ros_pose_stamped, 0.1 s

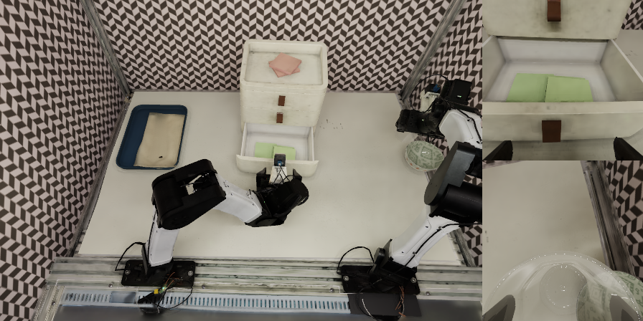R 431 -455 148, 59 -7 -80, -19 -98 -5, 82. L 298 -39 76, 93 -11 -35, -10 -99 7, 86. Camera -198 47 859, 57 4 -82, 3 -100 -2
right_pose: {position: {x: 0.4310, y: -0.4547, z: 0.1476}, orientation: {x: 0.945, y: -0.096, z: 0.314, w: 0.006}}
right_gripper: {position: 0.0817}
left_pose: {position: {x: 0.2976, y: -0.0386, z: 0.0758}, orientation: {x: 0.822, y: -0.021, z: 0.567, w: 0.055}}
left_gripper: {position: 0.0858}

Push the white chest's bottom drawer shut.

right_pose: {position: {x: 0.4146, y: -0.4748, z: 0.1693}, orientation: {x: 0.928, y: -0.158, z: 0.335, w: 0.043}}
right_gripper: {position: 0.0406}
left_pose: {position: {x: 0.3163, y: -0.0354, z: 0.0623}, orientation: {x: 0.799, y: -0.037, z: 0.598, w: 0.043}}
left_gripper: {position: 0.0849}
